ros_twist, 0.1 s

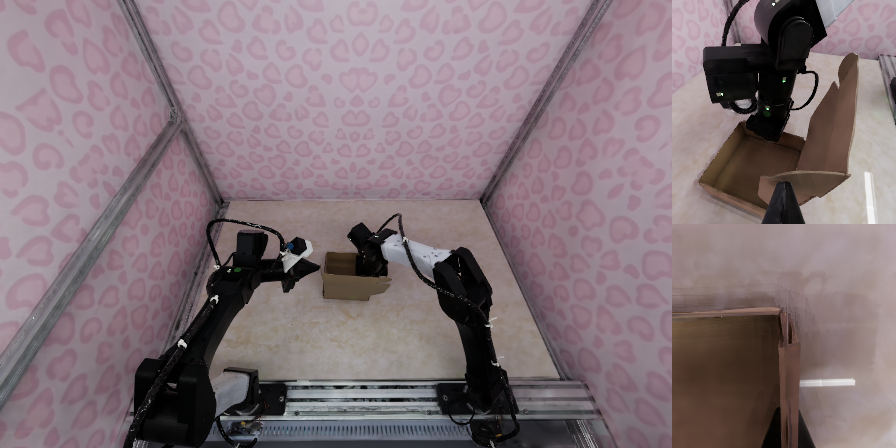R 367 -42 30, 16 2 -99, -5 -100 -3, 6. L 275 128 233, 26 -89 -36, -96 -28 0, 0. Camera -113 73 892, 63 0 -77, 0 -100 0

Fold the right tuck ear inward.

right_twist: {linear: {x: 0.000, y: 0.000, z: 0.000}, angular: {x: 0.00, y: 0.00, z: 0.00}}
right_gripper: {position: 0.003}
left_twist: {linear: {x: 0.000, y: 0.000, z: 0.000}, angular: {x: 0.00, y: 0.00, z: 0.00}}
left_gripper: {position: 0.000}
